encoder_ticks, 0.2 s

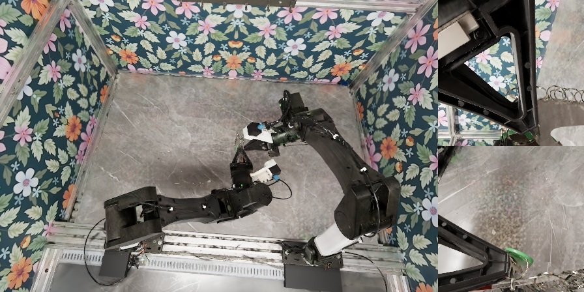R joints 19 102 84 -59 -53 -74, 305 -62 198, -15 80 -59, 99 17 -1, 1. L joints -71 106 60 22 -76 60, 283 -36 206, 99 7 -11, -10 -12 -99, 2. Camera -2 16 884, 41 2 -91, 7 -100 0
2261,3210,3005,1382,1446,1208,1,1240,3254,2727,2303,1187,2730,2

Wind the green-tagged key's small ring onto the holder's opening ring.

2260,3208,3004,1387,1440,1208,0,1253,3219,2648,2430,1278,2826,0
